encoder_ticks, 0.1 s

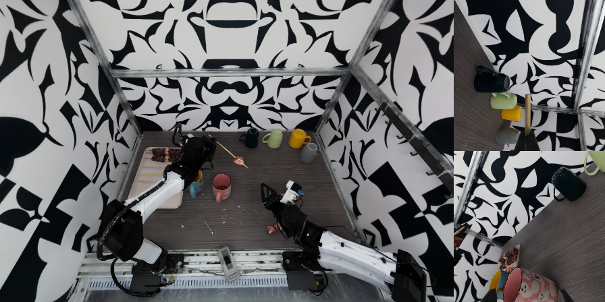R joints 54 41 14 17 35 59, 238 -137 197, 94 32 -14, 9 -60 -79, 52. L joints -30 86 64 9 -7 -86, 432 78 280, 89 -39 -25, 19 -19 96, 3. Camera -128 41 909, 62 -2 -78, -2 -100 1
2665,2517,2206,2243,2447,2718,52,1711,3031,2775,2149,1967,1071,3

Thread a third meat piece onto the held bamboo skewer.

2521,2485,2184,2106,2264,2660,52,1735,3032,2774,2152,1968,1071,0
